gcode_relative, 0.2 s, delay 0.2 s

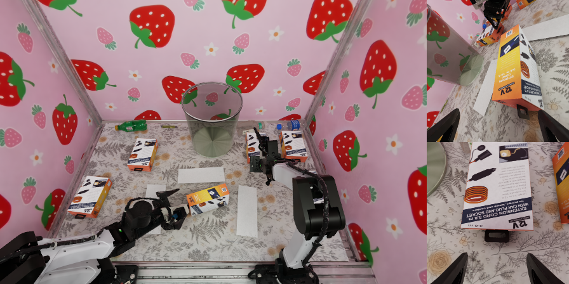R 430 -276 70, 62 -1 -78, -2 -100 0, 71. L 223 65 115, 65 -66 -37, -70 -33 -63, 94. Camera -116 -57 885, 63 0 -77, -1 -100 0

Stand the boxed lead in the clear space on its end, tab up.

T1 G91 G1 X0.0 Y0.0 Z0.0 A0.0 B0.0 C0.0 S72.5
T2 G91 G1 X7.3 Y5.2 Z-4.3 A-6.3 B9.2 C-2.4 S94.7
